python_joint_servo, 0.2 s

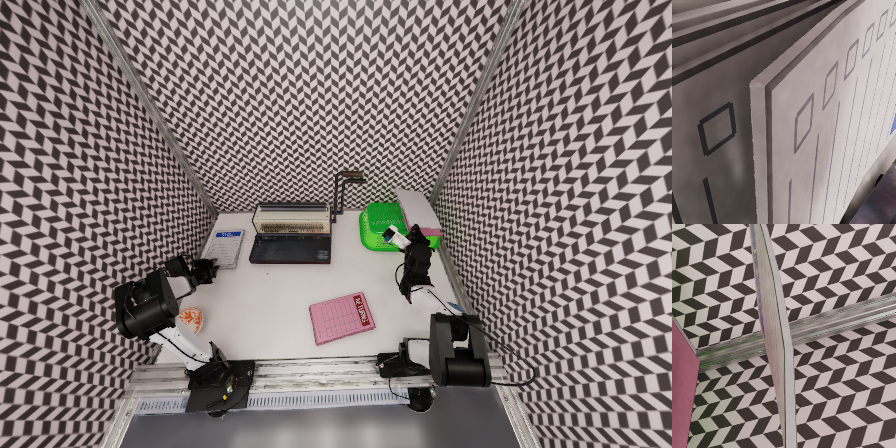R joints -5 71 27 46 13 -75, 387 -374 249, 95 -30 3, -11 -25 96, 2. L joints 29 102 42 18 31 -73, 401 433 46, 80 -14 -58, 59 4 81, 25. Camera -126 -61 883, 65 -3 -76, -5 -100 0
right.servo_j([-0.084, 1.241, 0.471, 0.811, 0.221, -1.303])
right.gripper.move(0.002)
left.servo_j([0.511, 1.787, 0.737, 0.318, 0.541, -1.275])
left.gripper.move(0.025)

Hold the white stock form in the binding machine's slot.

right.servo_j([0.064, 1.061, 0.466, 0.508, 0.303, -0.853])
right.gripper.move(0.000)
left.servo_j([0.488, 1.640, 0.884, -0.168, 0.449, -1.227])
left.gripper.move(0.030)
